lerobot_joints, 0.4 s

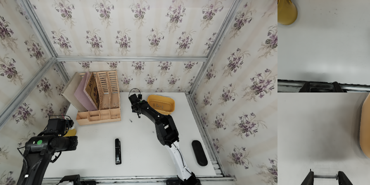R joints 30 141 118 -42 20 33, 518 -57 50, 53 -9 -85, -13 -99 2, 31. L joints 4 56 64 -79 0 0, 181 314 211, 33 3 -94, 7 -100 -1, 28. Camera -63 -26 883, 68 -3 -73, -2 -100 2
{"right_j1.pos": 29.7, "right_j2.pos": 141.3, "right_j3.pos": 117.6, "right_j4.pos": -41.7, "right_j5.pos": 20.0, "right_j6.pos": 33.2, "right_grip.pos": 35, "left_j1.pos": 3.6, "left_j2.pos": 55.5, "left_j3.pos": 63.5, "left_j4.pos": -78.9, "left_j5.pos": 0.5, "left_j6.pos": 0.2, "left_grip.pos": 32}

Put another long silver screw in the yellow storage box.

{"right_j1.pos": 22.4, "right_j2.pos": 130.1, "right_j3.pos": 110.7, "right_j4.pos": -41.0, "right_j5.pos": 14.3, "right_j6.pos": 27.4, "right_grip.pos": 31, "left_j1.pos": 3.6, "left_j2.pos": 55.5, "left_j3.pos": 63.5, "left_j4.pos": -78.9, "left_j5.pos": 0.5, "left_j6.pos": 0.2, "left_grip.pos": 31}
